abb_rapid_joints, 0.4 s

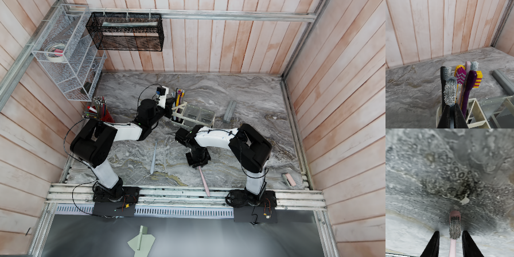R joints 56 105 64 -56 -6 37, 139 -61 14, -17 -5 -98, 32 -95 -1, 28. L joints -27 98 42 44 5 -6, 421 72 156, 83 -53 -20, -51 -85 11, 6. Camera -198 -47 961, 50 2 -87, 3 -100 0
T_ROB_R: MoveAbsJ [55.6,105.1,64.0,-56.2,-5.7,36.9], vmax, fine, tool0;
T_ROB_R: g_MoveTo 27.8;
T_ROB_L: MoveAbsJ [-27.4,97.9,41.9,44.4,4.8,-5.7], vmax, fine, tool0;
T_ROB_L: g_MoveTo 5.6;

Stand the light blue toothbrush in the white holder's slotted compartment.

T_ROB_R: MoveAbsJ [55.7,105.0,63.4,-57.1,-6.0,36.5], vmax, fine, tool0;
T_ROB_R: g_MoveTo 27.6;
T_ROB_L: MoveAbsJ [-27.4,97.8,41.9,44.4,4.7,-5.5], vmax, fine, tool0;
T_ROB_L: g_MoveTo 20.0;
